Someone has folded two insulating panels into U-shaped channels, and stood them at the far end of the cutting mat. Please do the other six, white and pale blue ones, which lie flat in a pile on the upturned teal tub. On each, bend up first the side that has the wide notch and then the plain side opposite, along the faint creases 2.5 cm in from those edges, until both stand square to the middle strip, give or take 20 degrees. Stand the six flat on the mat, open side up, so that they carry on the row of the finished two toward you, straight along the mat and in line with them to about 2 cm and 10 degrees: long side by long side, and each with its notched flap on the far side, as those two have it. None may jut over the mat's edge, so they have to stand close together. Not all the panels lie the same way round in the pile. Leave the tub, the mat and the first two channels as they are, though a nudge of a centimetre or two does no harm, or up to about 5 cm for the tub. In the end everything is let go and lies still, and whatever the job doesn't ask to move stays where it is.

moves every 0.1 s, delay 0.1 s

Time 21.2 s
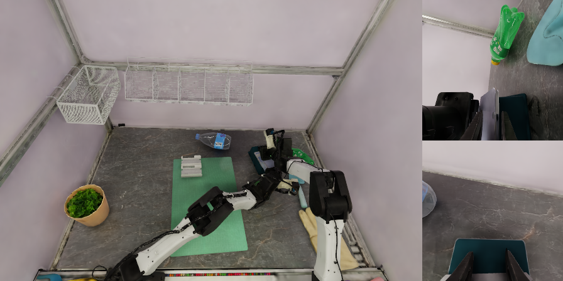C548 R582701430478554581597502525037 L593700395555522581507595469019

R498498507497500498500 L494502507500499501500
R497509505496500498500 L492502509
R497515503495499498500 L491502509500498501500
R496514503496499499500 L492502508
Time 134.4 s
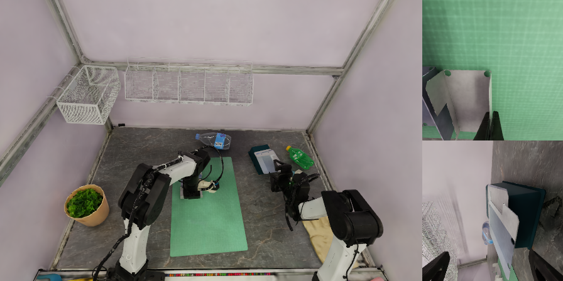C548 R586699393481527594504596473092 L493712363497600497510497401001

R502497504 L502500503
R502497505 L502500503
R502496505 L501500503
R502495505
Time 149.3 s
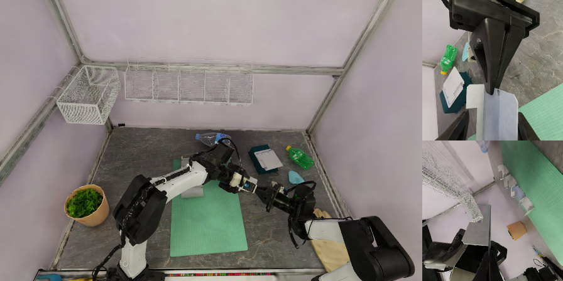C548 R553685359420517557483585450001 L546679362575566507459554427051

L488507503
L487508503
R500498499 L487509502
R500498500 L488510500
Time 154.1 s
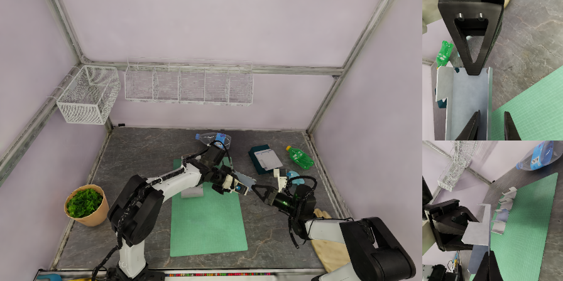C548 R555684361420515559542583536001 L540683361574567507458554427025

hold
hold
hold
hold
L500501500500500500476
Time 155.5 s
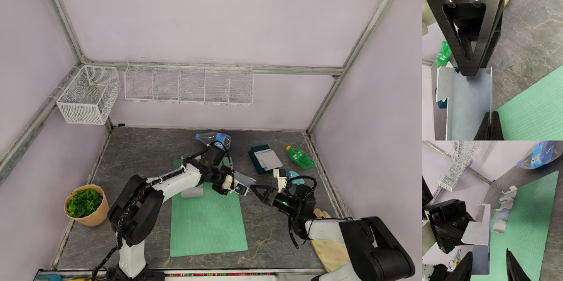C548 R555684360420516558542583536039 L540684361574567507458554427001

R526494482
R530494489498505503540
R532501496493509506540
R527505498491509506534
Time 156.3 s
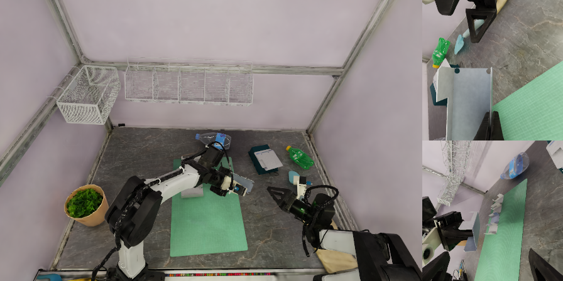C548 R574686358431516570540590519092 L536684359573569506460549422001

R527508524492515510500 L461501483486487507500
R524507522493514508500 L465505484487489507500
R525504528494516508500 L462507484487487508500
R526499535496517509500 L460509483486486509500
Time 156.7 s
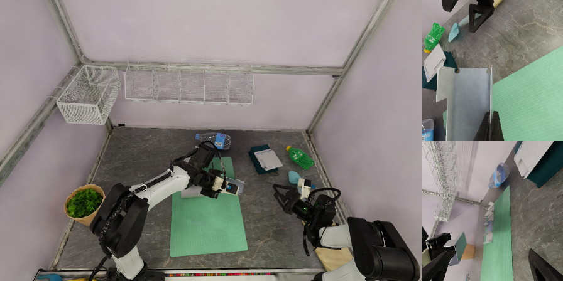C548 R580692362438519576534594504092 L527683356570571506467539414001

R523498533497515507500 L464510484487488508500
R525501536495517508500 L462510484487487508500
R525501538495518509500 L460512483486485509500
R522501535496516507500 L464513483487487508500
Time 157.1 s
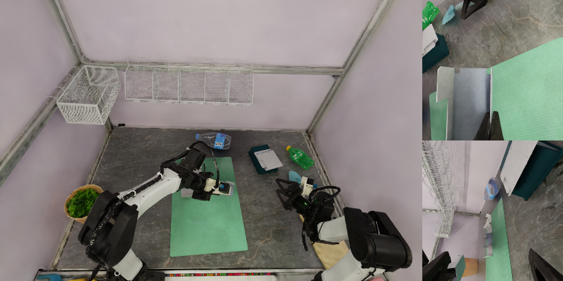C548 R586695370447520582527596493092 L517684352565576506477527406001

R521504537494518508500 L463514483487486509500
R520503540493519509500 L461516482486484509500
R517502536495516508500 L465516483487487509500
R512504538492517508500 L464520483487485509500
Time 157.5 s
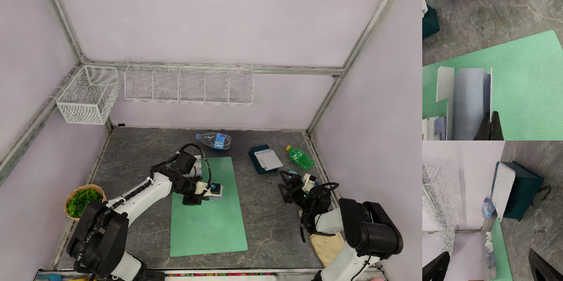C548 R591696381459521589518597485092 L507687348560580506490515402001

R507506539490518509500 L464525483487485509500
R505504535491516508500 L469524484488487508500
R504505528493512506500 L474530487490488509500
R504507521494509503500 L479534490491489509500
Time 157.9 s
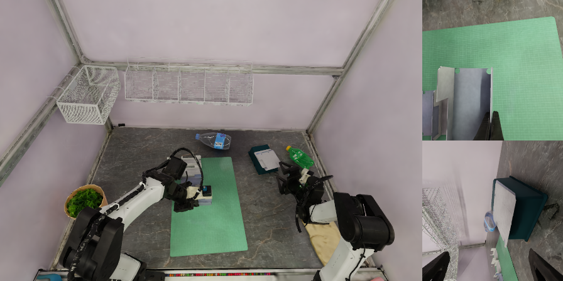C548 R591697390468524592509597477092 L499693345554584504502504400001

R502506518496506502500 L482532491493491509500
R500502513498504501500 L487530500496493506500
R501501508499503501500 L491528506499496504500
R502500506 L493530507499498504500
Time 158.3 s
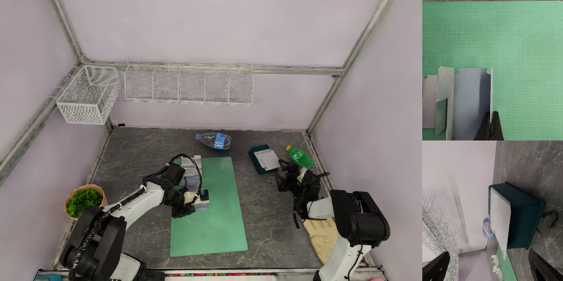C548 R592698392471526592507596474092 L496701343550586504509499400001

R501499506 L493524504499499504500
R501499506 L494518507500499503500
R501499506 L493515508
R500499506 L493516507499500503500
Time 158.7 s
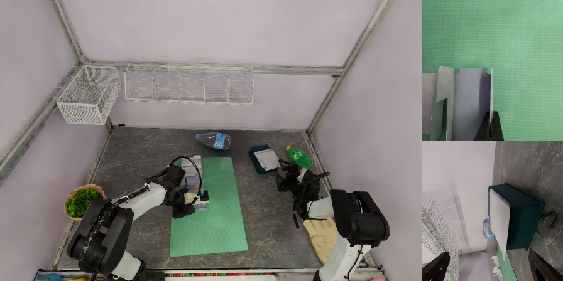C548 R592698393472526592506596474092 L496705346550586505510500401001

R500499504 L493516506498500503500
L494514506499501503500
L494512507
L495510508
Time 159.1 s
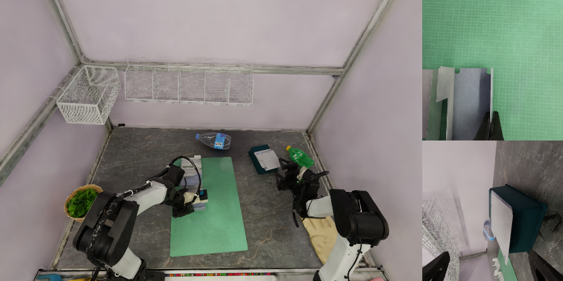C548 R592698394473527592506596474092 L495709347549587503511497401001

L496508507
L497505506
L497503504
L496503503
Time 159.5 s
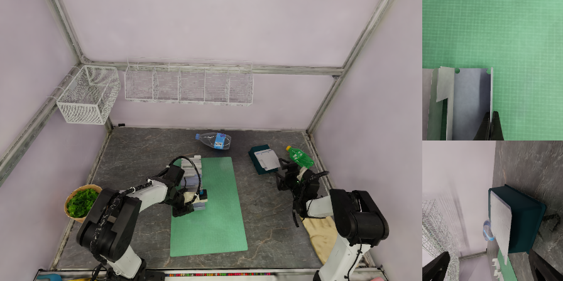C548 R592698394473527592506596474092 L495710348549587504511498401001

L496504502
L496504502
L497503501
L497502501
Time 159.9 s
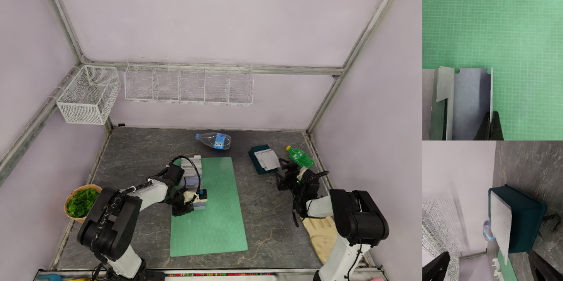C548 R592698394473527592506596474092 L494711349549587504510499401001

L498502499
L498502499
L498502497
L499501497
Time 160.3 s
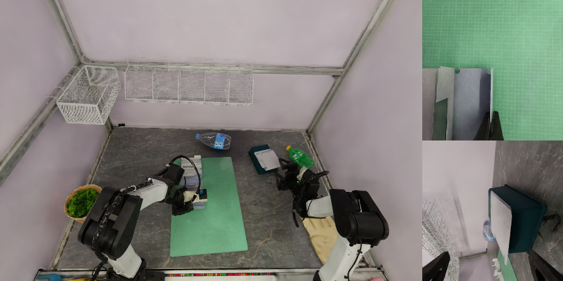C548 R592698394473527592506596474092 L494711349548588504510499400001

L499500498
hold
hold
hold
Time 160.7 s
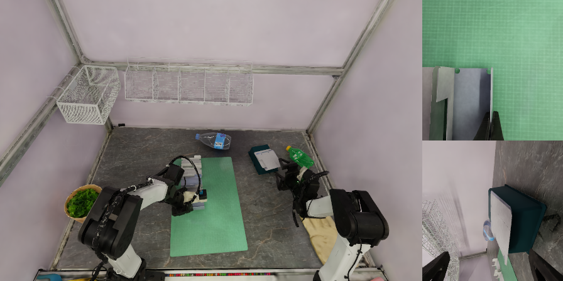C548 R592698394473527592506596474092 L494711349547588503510498400001

hold
R499502504 L501499502
R497504509500499500500 L501498504
R496506513 L501500505
R495507513499498500500 L501502506
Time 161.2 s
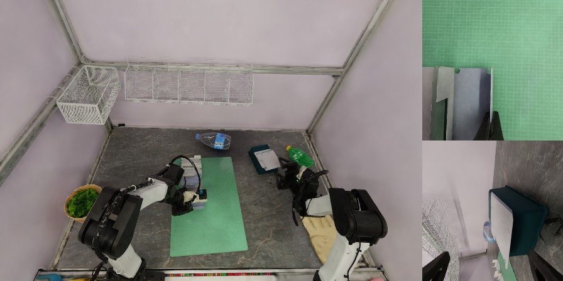C548 R592699397473527592506596474092 L494711349547588503510499401001

R496502508 L501503503
R497497503 L501502502
R498496499 L501500503
R498497498 L501500503
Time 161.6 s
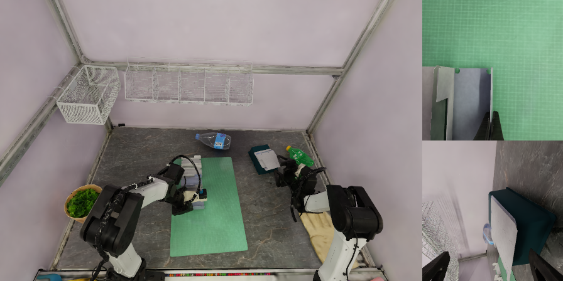C548 R592700399472528592506596473092 L494711349547588503510497401001

R498495499 L501500503
R498493499 L501500503
R498492499 L502499503
R498492499502499500460 L501499503
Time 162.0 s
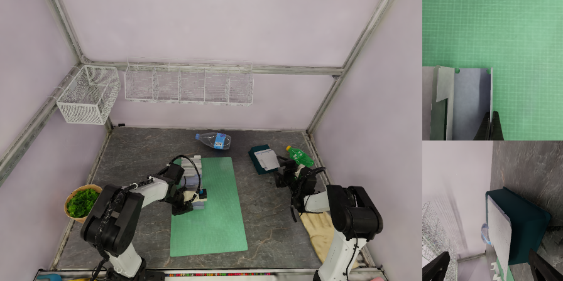C548 R592701399472529592506596472092 L494712350547588503510498401001

R498492499502499500460 L501499502
R498492500502499500460
R498493500502499500475
R499495500501499500485
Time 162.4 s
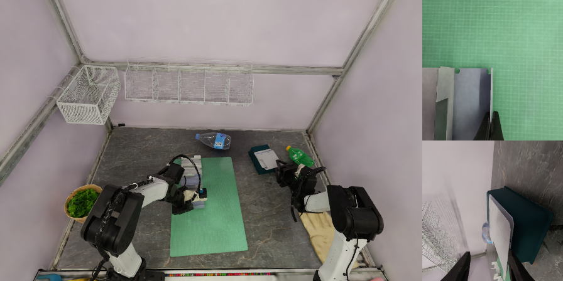C548 R591699399471528592506596473032 L494711350547588503510499401001

hold
R501500498
R502500496
R503501494
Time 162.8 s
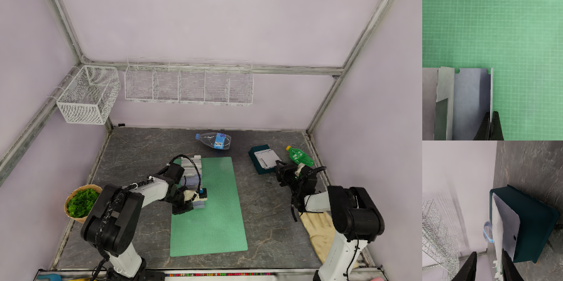C548 R591698399471527592506596474029 L494711350547588503510499401001

R504502492
R504505492
R504506494
R503505496499501499540
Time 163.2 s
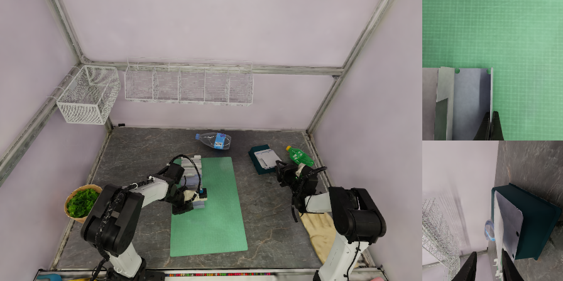C548 R590697398470527592506596474029 L494711350547588503510499401001

R504505496499501499540
R504505496499501499540
R505505496499502499525
R503505497500501499515
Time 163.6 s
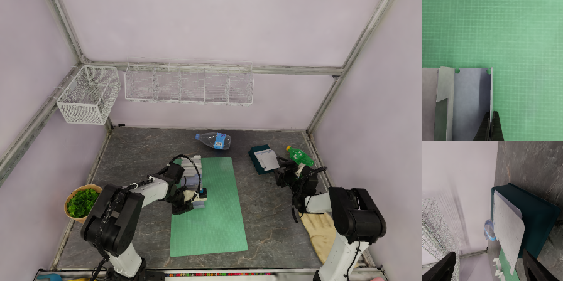C548 R590698397470527591507596473089 L494711350547588503510499401001

R502502499
R501500502
R500499503
R500499505
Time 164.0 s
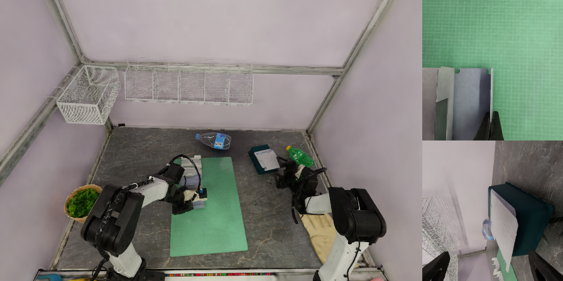C548 R590698397470528591507596473092 L494711350547588503510499401001

R499500506
R500500506
R501500506
R501499506
R501500506
R501500506
R502500506
R501502504
R501505502
R500505500
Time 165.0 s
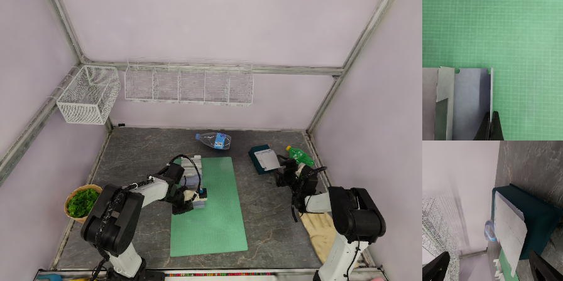C548 R591698398470527592507596474092 L494711350547588503510499401001

R501503500
hold
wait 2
R497500501500502501500
R495501502500503501500
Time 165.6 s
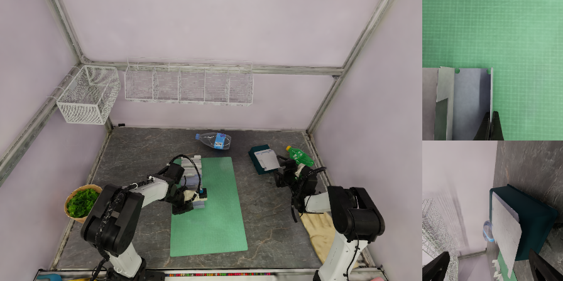C548 R591698398471527592507596474092 L494711350547588503510499401001

R494501503499505501500
R491502503499505501500
R494501502499504501500
R498501501499503501500
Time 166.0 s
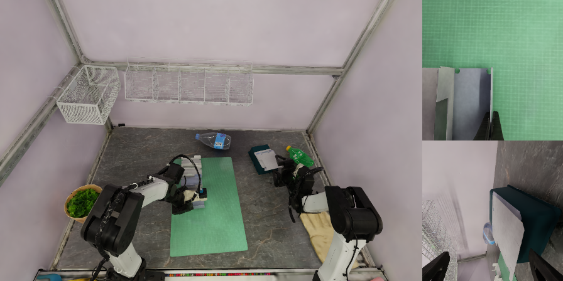C548 R589699399475527593507596474092 L494711350547588503510499401001

hold
hold
hold
hold
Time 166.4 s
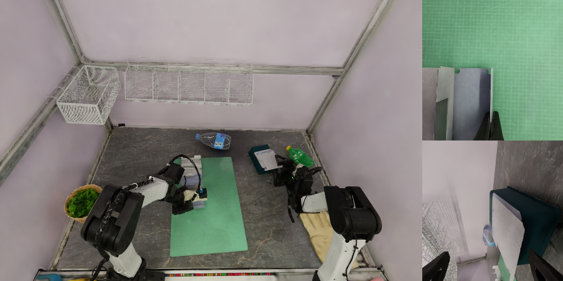C548 R589699399476527593507596474092 L494711350547588503510498401001

hold
R498501500
hold
hold
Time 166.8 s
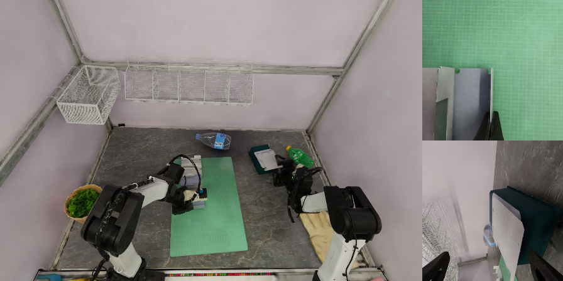C548 R589699399476527593505596473092 L494711350547588503510498401001

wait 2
L500503499
R499502500 L500506500
R499503500 L500507499
R499503500500500500460 L500506499500500500530
R500502500500500500460 L500504499500500500530
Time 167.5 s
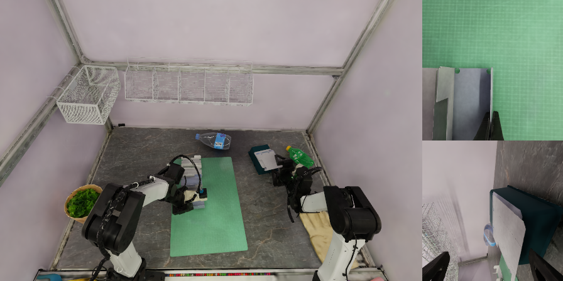C548 R589699399476527593505596473073 L494712351547588503510498401010

R500500500500500500460 L500504498500500500520
R500499500501500500460 L499504497
R500499500501500500460 L499504497
R500499500500500500476 L499503497
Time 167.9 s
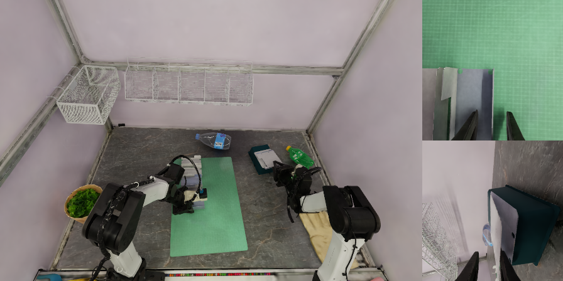C548 R589700399476528593505596473006 L494713350548588503510499401030

R501498499500500500494
R501499498
R501499497
R501499496
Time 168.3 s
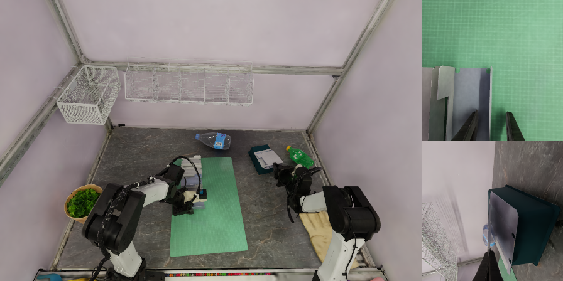C548 R589700399476528593505596473001 L494713350548588504510499401030

R501499496
R501499496
R501499496
R501499496
R501499496
R501499496
R501499497
R501498498
hold
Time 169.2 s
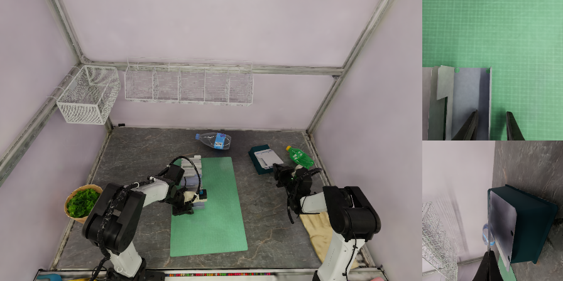C548 R589700398476527593505596473001 L494713350548588503510499401030

hold
hold
hold
hold
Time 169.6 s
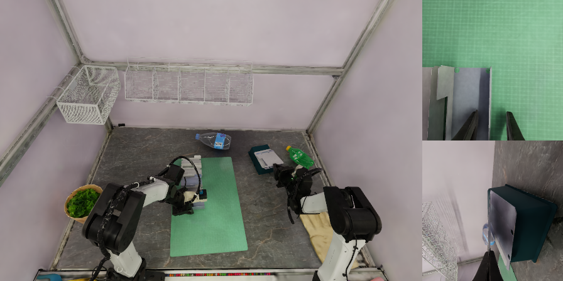C548 R589699398476528593505596473001 L494713350548588503510499401030

hold
R499493502504500501500 L500487500
R499487503507500502500 L500475500
R496477500508498499500 L500462501
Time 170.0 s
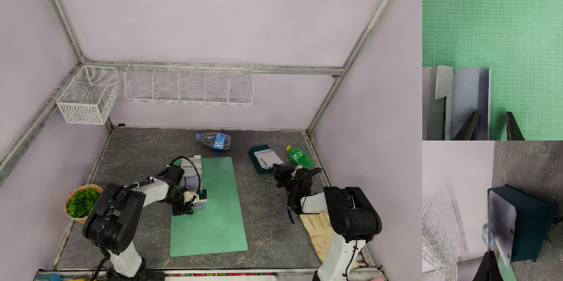C548 R589699398476527593505596473001 L493713349547588501510496401030

R494468497509495496500 L502451505
R488466489509494494500 L502462504490479498500
R484470484508492491500 L500478499477459497500
R479483478506492490500 L499491496465442496500
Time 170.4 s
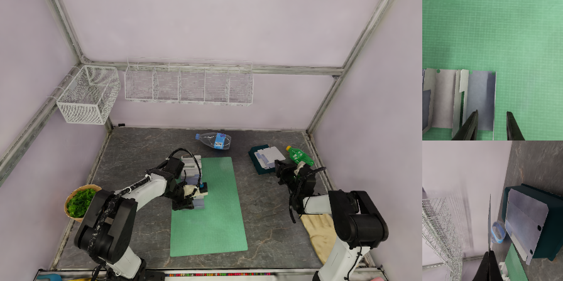C548 R587688396474519595509598483001 L494703351548588504523492403030

R475493476504491489500 L499493497461433495500
R474498474504492489500 L500492500460429495500
R474497475505492489500 L501492501459427495500
R476496475505492489500 L507478505468440495540
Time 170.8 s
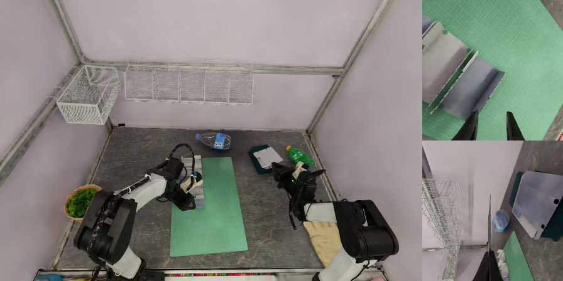C548 R580686388467519593519597487001 L493703349549587501573460445030

R477494477507493489500 L513465509478453496540
R484495484506495492500 L513464510488470497540
R484498485506496492500 L517459512493476497524
R484497484506496491500 L517459510493478498514
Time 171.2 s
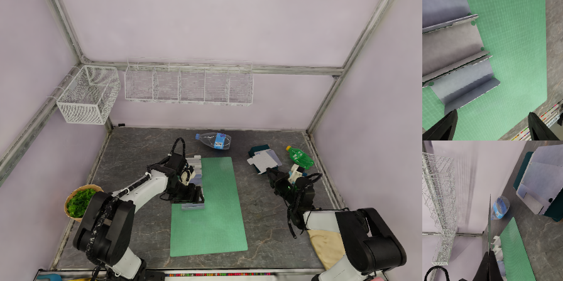C548 R574685381462519590528596491001 L496696351551586503585450484090

R486495486506497493500 L514465508495482499500
R486492485508496493500 L516464511496482499500
R485495484508496492500 L517464512495480499500
R487498486506497493500 L514469511497483500500
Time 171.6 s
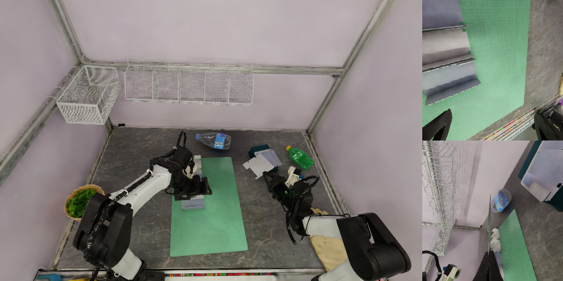C548 R569685375458519589534594496001 L503687353553585506585447501092

R485495485507497493500 L518470514496482500500
R485493484509497492500 L520474515494480500500
R488495487508498493500 L517479514495483501500
R487495486508497493500 L521479516495482500500
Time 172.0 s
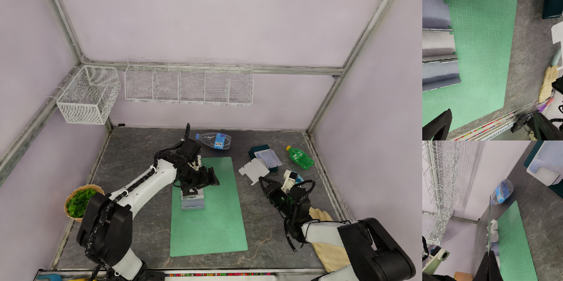C548 R563685369454519587541591502001 L510678357555583510582445514092

R486495485508497493500 L524480517494480500500
R488495487507497494500 L521483516496483500500
R487495487507497494500 L522485517496483499500
R489496488507498494500 L520487517496482499500
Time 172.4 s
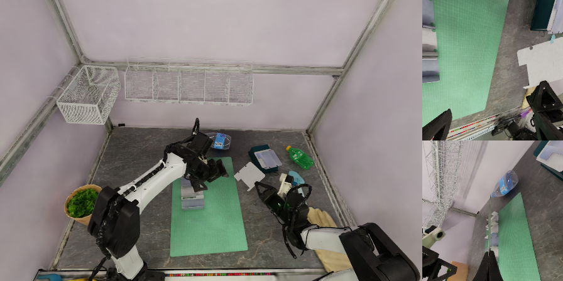C548 R559685365451518585545589507001 L518675360555583511578445528092

R487497487507498494500 L522487519496482499500
R492497492506499495500 L517489514498486500500
R494496495506500496500 L513491512499487500500
R495496495506500497500 L511492512499488500500
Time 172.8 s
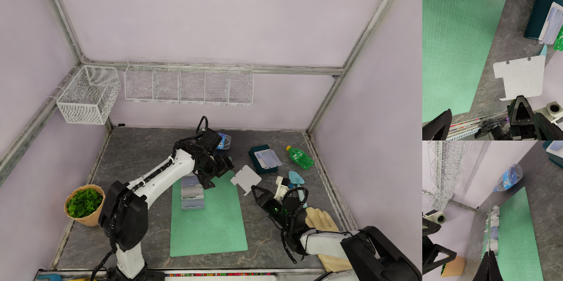C548 R556685361449518584550586511001 L524673363554583513573445540092

R494496494505499497500 L512492513500489500500
R495496495505499497500 L512492513500490500500
R496495496505500498500 L510492511501491500500
R495498496504500497500 L509492511501492500500
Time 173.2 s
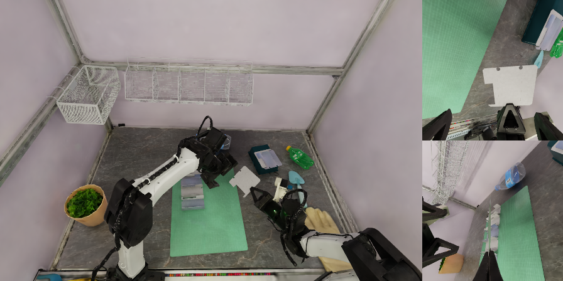C548 R554685359448517584551585514001 L527673365554583515570446547092

R495499496504500498500 L509492510501492500500
R496497497504500498500 L509492511502492500500
R498497498504500498500 L508492509502493500500
R498496499503501499500 L505492508503495500500
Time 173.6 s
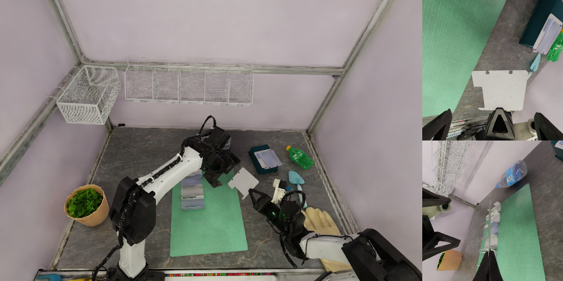C548 R553685357447518583553583516001 L530673366554583515567447552092

R499497500503501499500 L504491508503496500500
L503491508504496500500
L502492508504497500500
L502492508504497500500
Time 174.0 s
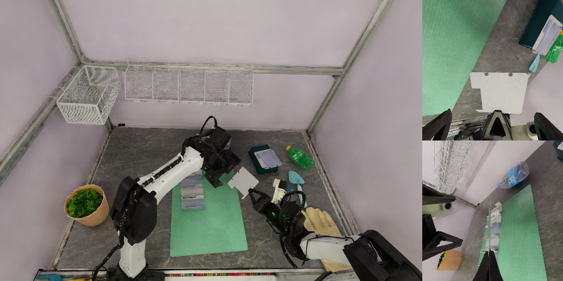C548 R552684357448517583553583517001 L530673366554583516566447553092

L502492507504497500500
L502492507504498500500
L502494505503498500500
R500503501 L502497503
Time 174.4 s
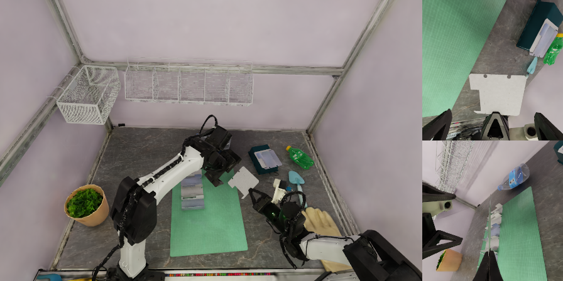C548 R552683357448515584554582518001 L530671367553583519565446553092

R500504500 L501499502
R500503500
hold
hold
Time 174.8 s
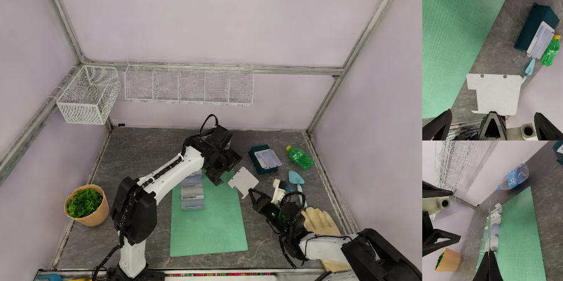C548 R552684357448516584554582518001 L531671368553582520565445553092

hold
R499500500489502516500 L502502500
R500500500478505533500 L504504499
R499500500469507546500 L506505499
R499500500464509554500 L507507499499499500500
R499500500462509557500 L509512501
